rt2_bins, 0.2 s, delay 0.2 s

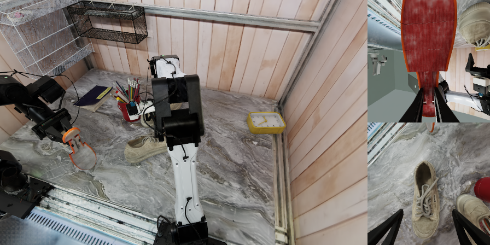R 307 -74 118, -31 30 -90, 73 68 -2, 93. L 127 98 191, -24 -89 -39, 97 -26 -1, 21. Camera -103 -319 636, 65 20 -73, 29 -96 0

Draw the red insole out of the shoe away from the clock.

0 128 128 128 128 128 128 1 128 128 128 128 128 127 255
